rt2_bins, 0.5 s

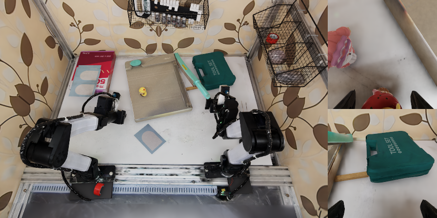R 348 -299 98, 95 3 -30, 1 -100 -4, 93. L 301 210 35, 55 -17 -82, -29 -96 1, 64. Camera -185 -30 919, 50 0 -87, -3 -100 -2

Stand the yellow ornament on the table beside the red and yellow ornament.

0 128 128 128 128 128 128 0 143 109 180 129 126 117 57
